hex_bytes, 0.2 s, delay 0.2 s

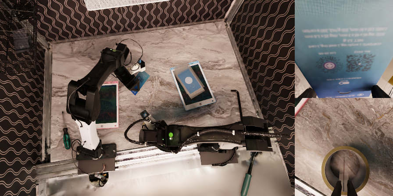R 12 825 114, -28 89 35, 77 -1 63, 10. L -84 838 338, 40 89 -22, 57 -42 -70, 75. Camera 918, -1 95 31, 100 2 0

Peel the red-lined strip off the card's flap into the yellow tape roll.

800800800800800800F518008008008008008004C7
